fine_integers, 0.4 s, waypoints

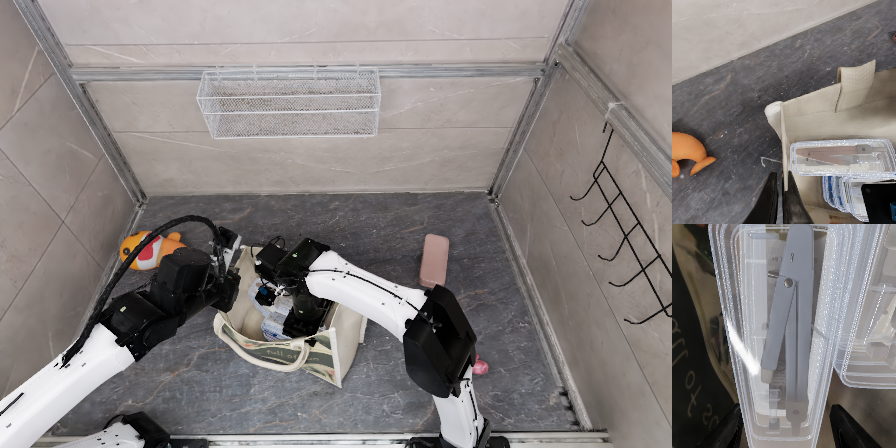R 218 -6 132, -1 -1 -100, 93 -38 -1, 63. L 294 153 235, 76 -24 -61, -40 -91 -13, 3. Camera -130 -61 886, 65 0 -76, 0 -100 -1
21840,-628,13213,-26080,-17512,147,6277,29378,15315,23541,26819,-6556,13649,253

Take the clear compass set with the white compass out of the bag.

21772,-647,13209,-26130,-17508,119,5640,29397,15343,23554,26824,-6541,13662,0
